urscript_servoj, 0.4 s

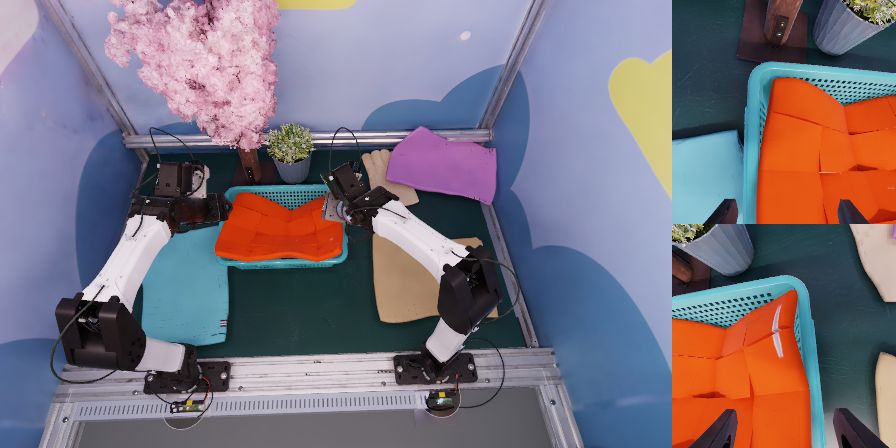R joints 37 92 81 -42 13 40, 364 -82 191, 58 15 -80, -7 -97 -24, 64. L joints -7 80 70 -42 9 -13, 367 235 202, 57 -23 -79, -3 -97 26, 64. Camera -189 -40 984, 54 -3 -84, -4 -100 1
servoj([0.6375, 1.6097, 1.4187, -0.7252, 0.2248, 0.7047]) # right
rq_move(74) # right
servoj([-0.1141, 1.4005, 1.2237, -0.7355, 0.1606, -0.2213]) # left
rq_move(74) # left

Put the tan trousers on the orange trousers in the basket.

servoj([0.4667, 1.4033, 1.3582, -0.9114, 0.1991, 0.5105]) # right
rq_move(72) # right
servoj([-0.4921, 1.4196, 1.3341, -0.8150, -0.1286, -0.4808]) # left
rq_move(73) # left
